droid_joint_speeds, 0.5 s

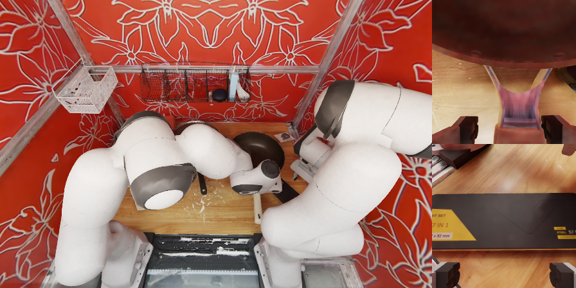R joints -6 11 -27 -156 19 142 -134, 265 -475 70, -24 30 -93, 78 62 0, 78. L joints -69 33 3 -119 17 155 -34, 240 -238 62, 16 0 -99, -6 -100 -1, 56. Camera -121 -51 876, 62 0 -78, 1 -100 0

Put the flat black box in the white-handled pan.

[0.00, 0.00, 0.00, 0.00, 0.00, 0.00, 0.00, 0.00, 0.14, -0.20, -0.20, 0.05, -0.09, -0.24, 0.45, 0.29]
